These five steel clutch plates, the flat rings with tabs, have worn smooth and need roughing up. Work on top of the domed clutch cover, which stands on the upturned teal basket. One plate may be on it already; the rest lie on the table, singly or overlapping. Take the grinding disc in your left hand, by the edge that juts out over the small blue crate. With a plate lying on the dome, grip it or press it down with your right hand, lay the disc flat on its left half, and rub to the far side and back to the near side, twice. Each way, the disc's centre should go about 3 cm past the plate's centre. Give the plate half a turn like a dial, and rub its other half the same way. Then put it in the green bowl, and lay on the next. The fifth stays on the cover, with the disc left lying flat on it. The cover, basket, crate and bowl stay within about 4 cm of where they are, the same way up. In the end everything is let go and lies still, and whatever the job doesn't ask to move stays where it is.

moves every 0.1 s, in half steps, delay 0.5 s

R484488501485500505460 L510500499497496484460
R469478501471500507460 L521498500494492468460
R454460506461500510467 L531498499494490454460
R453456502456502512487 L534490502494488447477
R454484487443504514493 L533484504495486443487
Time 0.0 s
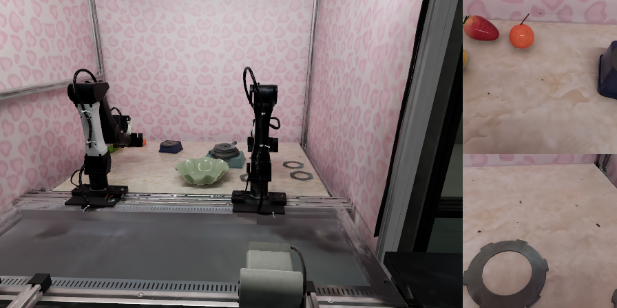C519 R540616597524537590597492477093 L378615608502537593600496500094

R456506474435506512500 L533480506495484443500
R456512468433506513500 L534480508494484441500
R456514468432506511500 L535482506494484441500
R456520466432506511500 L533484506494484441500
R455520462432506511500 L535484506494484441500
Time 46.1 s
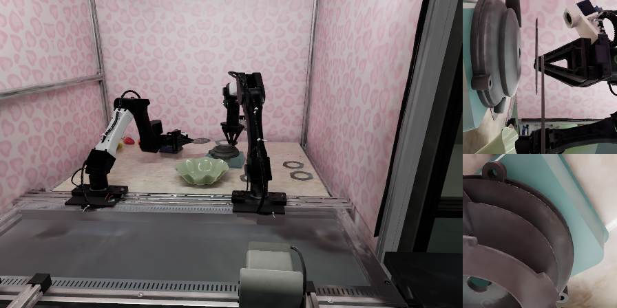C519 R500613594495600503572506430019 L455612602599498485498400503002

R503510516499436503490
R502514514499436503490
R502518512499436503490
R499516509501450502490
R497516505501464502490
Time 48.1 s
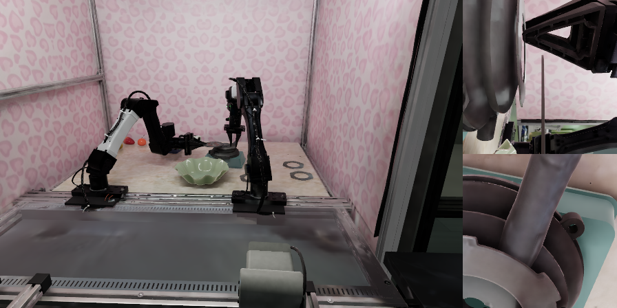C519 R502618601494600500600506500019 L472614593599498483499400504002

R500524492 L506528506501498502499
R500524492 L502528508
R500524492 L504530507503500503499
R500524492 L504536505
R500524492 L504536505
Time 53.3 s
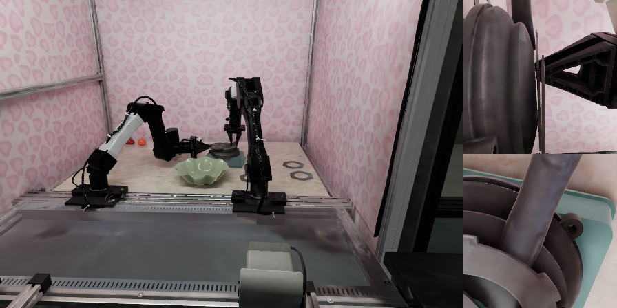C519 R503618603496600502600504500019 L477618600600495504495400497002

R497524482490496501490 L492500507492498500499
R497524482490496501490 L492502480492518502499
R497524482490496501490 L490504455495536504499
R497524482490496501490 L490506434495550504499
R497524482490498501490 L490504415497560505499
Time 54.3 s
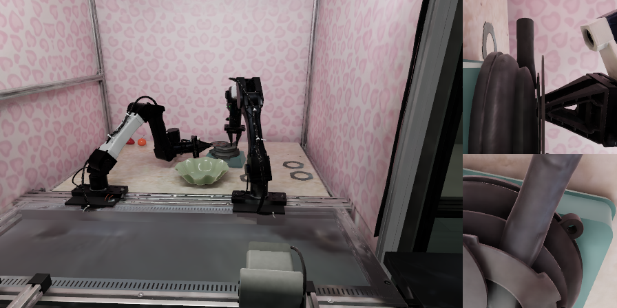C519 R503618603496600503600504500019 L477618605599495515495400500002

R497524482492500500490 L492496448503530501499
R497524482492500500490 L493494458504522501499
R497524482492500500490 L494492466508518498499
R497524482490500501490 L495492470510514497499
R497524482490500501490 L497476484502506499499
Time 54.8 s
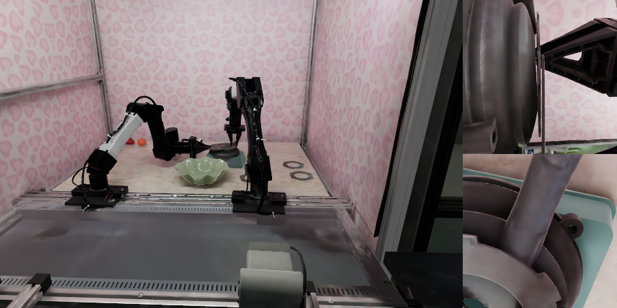C519 R503618602496600502600504500019 L476618596600496492496400499002

R497524482490498501490 L501460497494498502499
R497524482490500501490 L501462497494498502499
R497524482490500501490 L501462497
R497522482490500501490 L501464496
R497524482490500501490 L501466496
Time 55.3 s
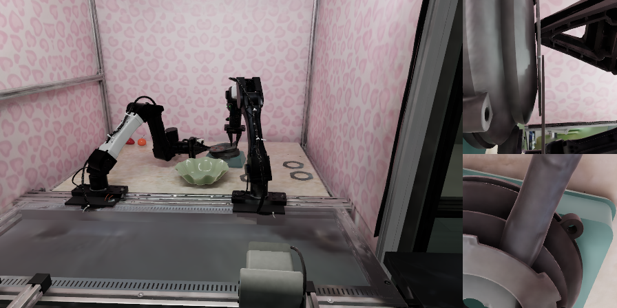C519 R503618602496600503600504500019 L475619592599496484496400498002

R497524482490500501490 L501466496
R497524482490500501490 L501466496
R497522482490500501490 L501466497
R497522482492500500490 L501468497505500496499
R497524482490500501490 L502470499506500494499
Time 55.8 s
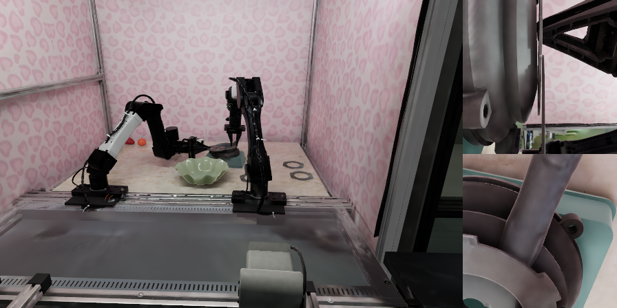C519 R503618602496600503600504500019 L475618592599498485498400501002

R497524482490500501490 L503472501508500493499
R497524482490500501490 L501476504510500493499
R497522482492500500490 L501478504511498495499
R497524482490500501490 L501480504511498495499
R497524482490500501490 L501484504509498495499
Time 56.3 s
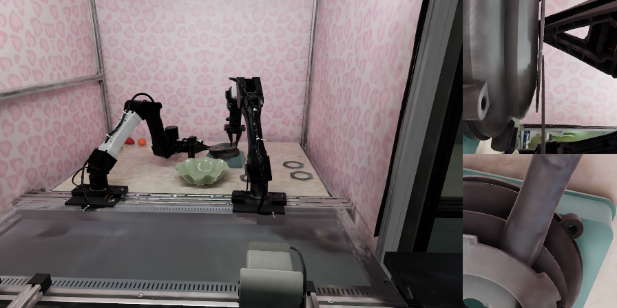C519 R503618602496600503600504500019 L475617592599499485500400505002

R497522482492500500490 L501494504505500496499
R497524482492500500490 L501500502
R497524482490500501490 L501504502
R497522482490498501490 L501506502
R497524482490498501490 L501506502
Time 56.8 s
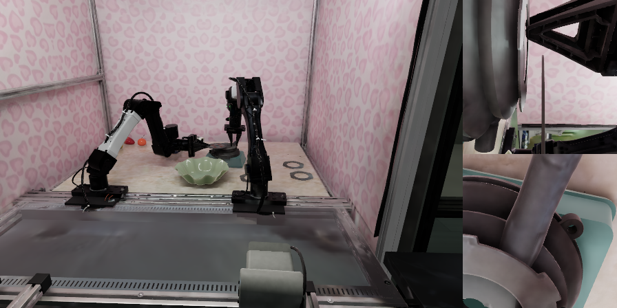C519 R503618602496600503600504500019 L475615592599498485498400503002

R497522482492500500490 L501508502
R497522482490500501490 L501508502
R497524482490500501490 L500510500
R497522482492500500490 L498512501
R497524482490500501490 L498512501
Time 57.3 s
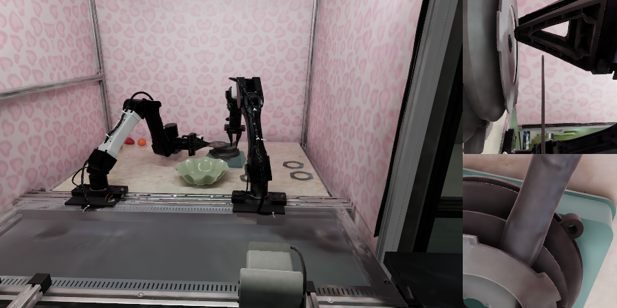C519 R503618602496600503600504500019 L476613592599497485497400500002

R497524482490500501490 L497512499
R497524482490500501490 L475502514495498504499
R497522482492500500490 L450492528494498506499
R497522482492500500490 L453492525494498506499
R497506482490500501490 L438488536495494504499
R497490482490500501490 L434482535499494503499
R497484484492498500490 L441480527
R492460480494500500490 L435480533500494500499
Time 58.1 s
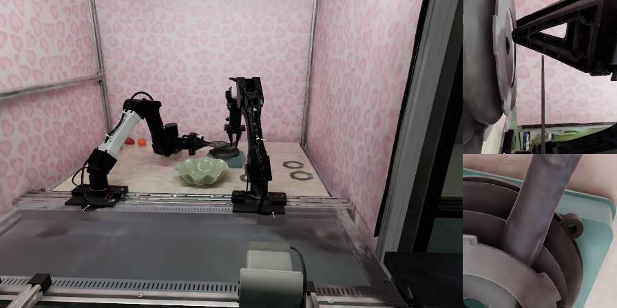C519 R503618602496600503600504500019 L475613592599497485497400500002

R486438477 L432478536500494500499
R486434481 L442478529
R474440458505500503490 L461478514
R467448435509500501490 L484478501
R460448420511500503490 L496478493
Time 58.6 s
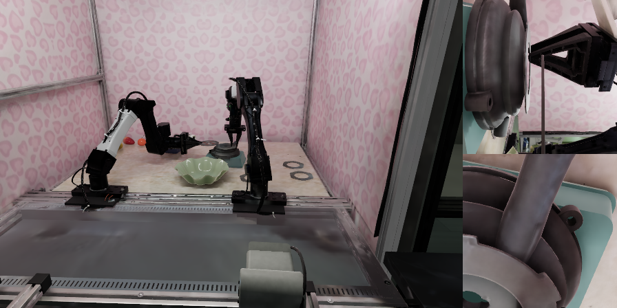C519 R503618601496600499600504500019 L464615601600499491499400503002

R455450424520502502490 L498478494
R456462434525504505490 L498478494
R459480435522506504490 L499478496
R459486437522506504490 L499478496
R459486442525508505490 L499480498
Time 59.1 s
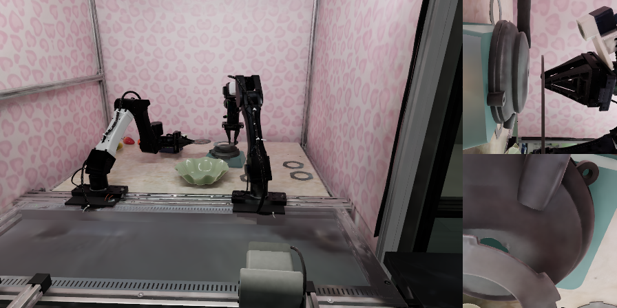C519 R500613593497600496600503502019 L455615607600499495499400505002

R459486442525508505490 L499486498
R459486442526508504490 L499494498
R457490442526508504490
R459494442525508505490 L500504500
R464508453521510506490 L500504500
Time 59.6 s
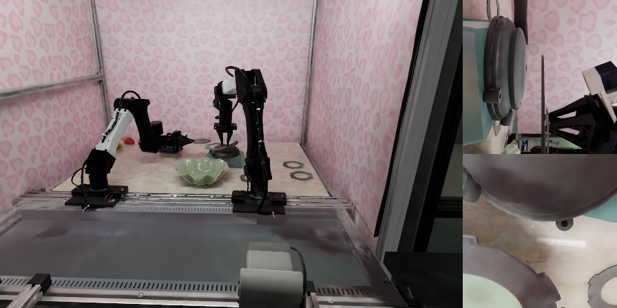C519 R491611575497600501600503504019 L455613606600499494499400504002

R471520467519512507490 L500504500
R476526478519512507490 L500504500
R479520488517510507490 L500504500
R481512500518508509490
R484506509518508509490 L500504500
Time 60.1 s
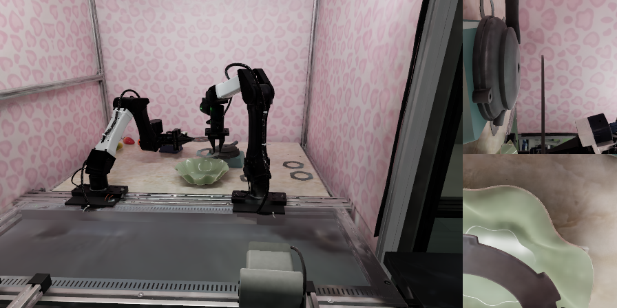C519 R484612558498600509600502506019 L455611606600498493498400502002

R487506511515506508490 L499504498
R488504510513504508490 L499504498
R488502510513504507490 L500504500
R490504507513504507490
R489504505513504507490
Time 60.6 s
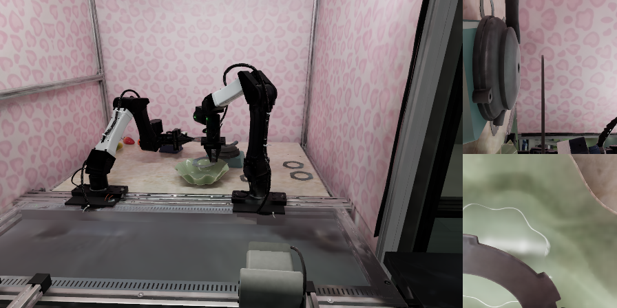C519 R481620551499599511600501504019 L455611606600498493498400502002

R491504505510502505490
R490498509510502505490
R491492511510502505490
R491492511510502505490
R494492508510502505490
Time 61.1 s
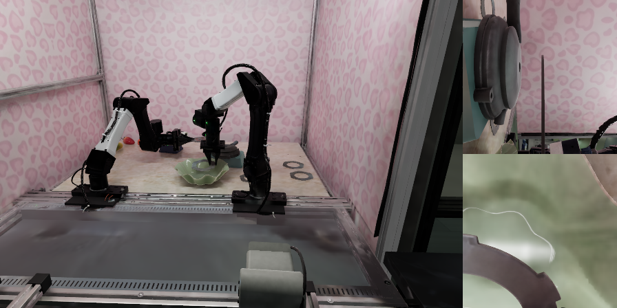C519 R480623551498599513600502502019 L455612606600498493498400503002

R494492508509502503490
R494492508509502503490
R494488508508502504490
R496490508506502505490
R499492504
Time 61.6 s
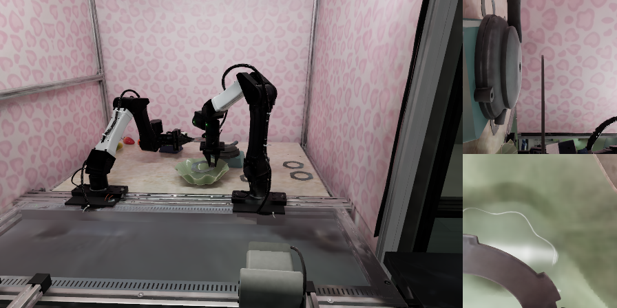C519 R480625551497599514600503502019 L455612606600498493499400503002

hold
hold
hold
hold
R500526500
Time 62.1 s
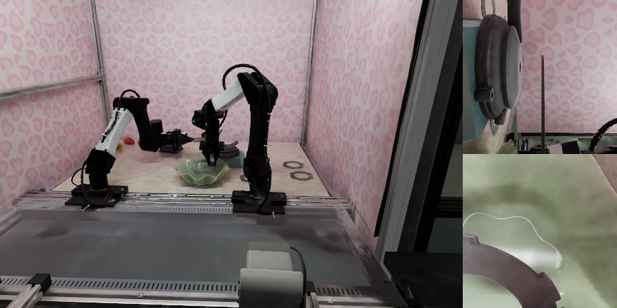C519 R479624551496598517600504502019 L455612606600498493499400503002

R498550501
R498560501
R493558504
R490542507
R490530507
R492518507
R495516504
